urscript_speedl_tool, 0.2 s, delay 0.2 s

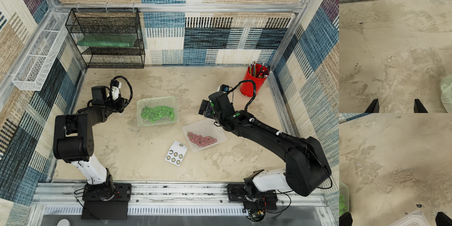R 184 773 525, -7 66 75, 96 25 -12, 90. L -251 835 615, 30 61 73, 95 -10 -31, 38. Camera 925, -1 84 54, 100 1 0

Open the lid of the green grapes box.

speedl(in_tool([-0.045, -0.126, 0.003, -0.01, -0.39, 0.16]), a=5) # right
rq_move(0) # right
speedl(in_tool([0.009, 0.007, 0.036, -0.29, -0.18, 0.07]), a=5) # left
rq_move(148) # left
